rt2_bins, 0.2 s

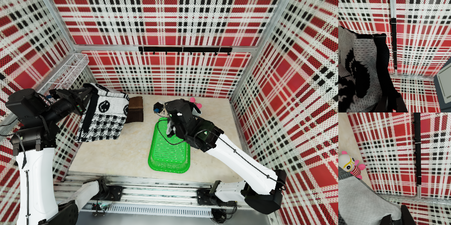R 310 -103 430, 96 -2 -28, 27 -16 95, 9. L 296 277 497, 91 -41 -11, 10 -3 99, 9. Camera -90 -62 862, 62 3 -79, 4 -100 0

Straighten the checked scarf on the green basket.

0 128 127 121 124 129 126 255 128 128 128 128 128 128 255
